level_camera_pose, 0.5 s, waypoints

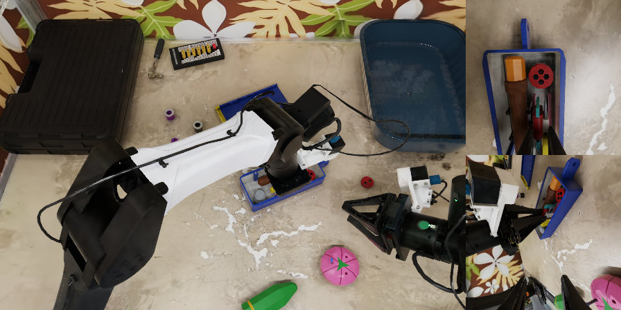R 182 583 197, -73 50 46, 42 87 -27, 36. L 84 651 295, 19 98 10, 37 3 -93, 15. Camera 703, -3 88 48, 100 4 0
R546646299427550546542587473036 L521663324519598510537503407015

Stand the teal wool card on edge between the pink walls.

R546646299427550546542587473035 L521663323518598510537503407008
